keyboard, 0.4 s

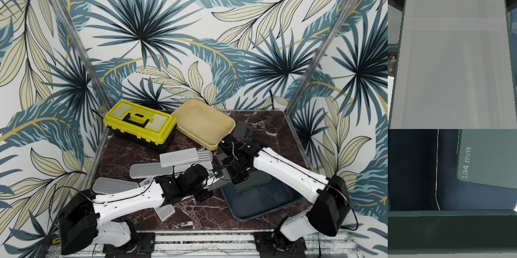R 168 748 351, -5 99 15, 38 16 -91, 66. L 67 744 305, 57 71 40, 42 17 -89, 70. Camera 883, 1 78 63, 100 -1 0

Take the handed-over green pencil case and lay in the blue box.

R> f1 x26 L> d1 r2 w1 l1 z20
